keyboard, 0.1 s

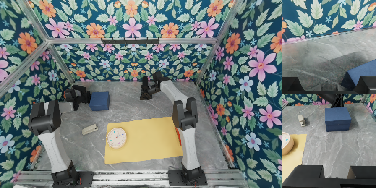R 2 699 520, -85 53 0, 1 1 100, 10. L -419 789 596, 27 44 86, 96 -2 -30, 37. Camera 806, 0 78 63, 100 0 0

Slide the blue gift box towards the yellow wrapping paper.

R> x1 L> d14 s2
